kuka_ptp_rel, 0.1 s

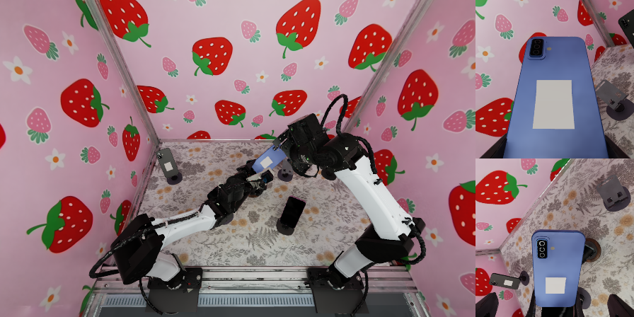R joints 40 95 123 -77 17 78, 326 -98 386, 66 18 -73, -47 -65 -59, 96. L joints -51 83 48 31 -16 38, 327 -13 284, 83 -55 -8, -47 -62 -62, 71. Camera -114 70 888, 63 0 -77, 0 -100 0

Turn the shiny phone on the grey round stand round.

L: PTP_REL {A1 0.04, A2 0.04, A3 0.01, A4 0.00, A5 0.05, A6 0.00}
L: GRIP(59.9)
